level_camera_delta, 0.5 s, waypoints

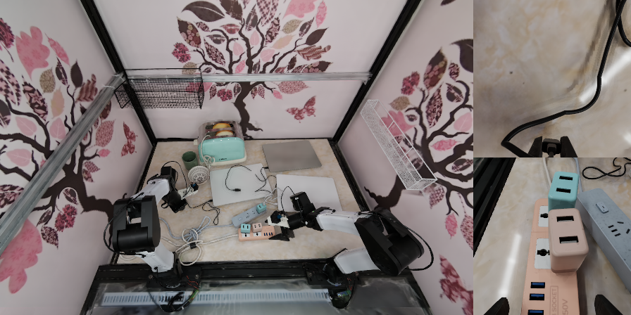R 138 830 289, -82 57 -9, -11 0 99, 71. L -266 841 400, 8 99 9, 65 2 -76, 14. Camera 877, 0 77 64, 100 1 0

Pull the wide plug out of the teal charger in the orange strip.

R500501500500500500501 L499507491496500502494
